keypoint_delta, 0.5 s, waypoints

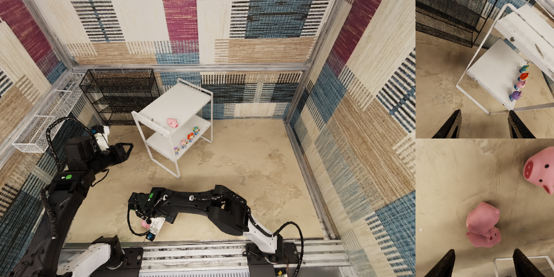R -187 839 279, -3 96 28, -92 -13 37, 67. L -326 598 438, 30 48 82, 88 -47 -5, 53. Camera 898, -1 78 63, 100 1 0

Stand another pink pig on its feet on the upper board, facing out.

R504542516500497515492501490 L500500500504498500496502500
